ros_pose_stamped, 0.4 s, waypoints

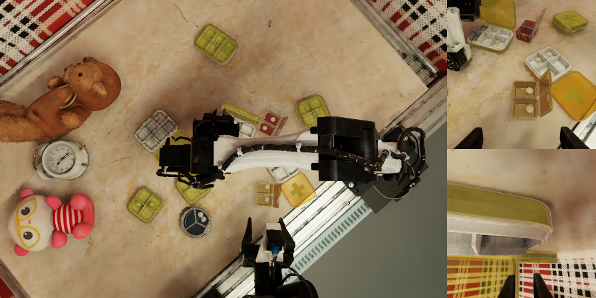R 345 -75 49, 47 -51 -72, 72 69 -2, 18. L 79 12 82, 64 -57 -51, -67 -74 -2, 64. Camera 218 17 862, 7 -5 -100, -65 -76 0
right_pose: {position: {x: 0.3446, y: -0.0754, z: 0.0491}, orientation: {x: 0.359, y: 0.856, z: -0.154, w: 0.338}}
right_gripper: {position: 0.0181}
left_pose: {position: {x: 0.0793, y: 0.0122, z: 0.0816}, orientation: {x: 0.809, y: -0.317, z: 0.465, w: 0.170}}
left_gripper: {position: 0.0643}

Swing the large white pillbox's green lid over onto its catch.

right_pose: {position: {x: 0.3351, y: -0.0738, z: 0.0616}, orientation: {x: 0.359, y: 0.858, z: -0.160, w: 0.332}}
right_gripper: {position: 0.0188}
left_pose: {position: {x: 0.0793, y: 0.0122, z: 0.0816}, orientation: {x: 0.809, y: -0.317, z: 0.465, w: 0.171}}
left_gripper: {position: 0.0649}
